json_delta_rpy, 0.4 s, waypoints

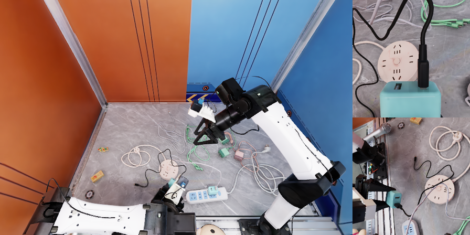R 245 -17 330, -14 73 -67, 93 -14 -35, 54. L 123 82 142, 76 -11 -63, -42 -84 -35, 39. Camera -56 58 793, 65 0 -76, 0 -100 0

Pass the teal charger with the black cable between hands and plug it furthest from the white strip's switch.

{"right": {"position": {"x": -18.6, "y": 41.0, "z": -51.5}, "rotation": {"roll": -7.8, "pitch": 13.4, "yaw": -1.1}, "grip": 0.58}, "left": {"position": {"x": 51.4, "y": -2.9, "z": 61.5}, "rotation": {"roll": 11.7, "pitch": -17.2, "yaw": -27.7}, "grip": 0.00}}
